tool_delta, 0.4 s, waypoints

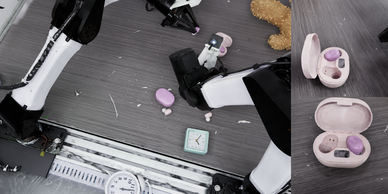R 191 669 405, 43 53 73, 87 -3 -49, 77. L 152 638 516, 79 36 -50, -52 -4 -85, 19. Camera 703, 0 92 40, 100 0 0

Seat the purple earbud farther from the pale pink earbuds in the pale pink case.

R511502499497504504501 L500500500500500500496
